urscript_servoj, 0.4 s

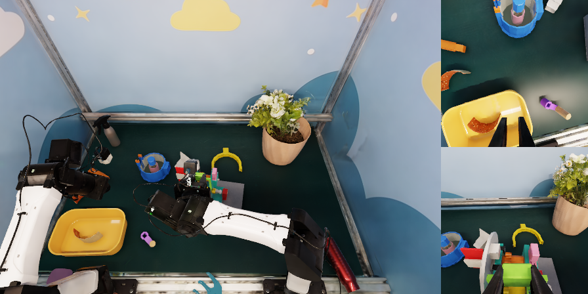R joints 71 99 84 -44 69 55, 281 2 256, 94 -15 -31, -14 -99 6, 29. L joints 6 69 75 -73 9 19, 259 306 230, 40 -11 -91, -26 -96 0, 14. Camera -117 -63 898, 63 0 -77, 0 -100 0
servoj([1.2323, 1.7361, 1.4619, -0.7692, 1.2106, 0.9575]) # right
rq_move(178) # right
servoj([0.1018, 1.1987, 1.3012, -1.2663, 0.1626, 0.3295]) # left
rq_move(219) # left

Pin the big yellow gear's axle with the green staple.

servoj([1.2403, 1.7268, 1.4311, -0.6863, 1.2460, 0.9598]) # right
rq_move(255) # right
rq_move(218) # left
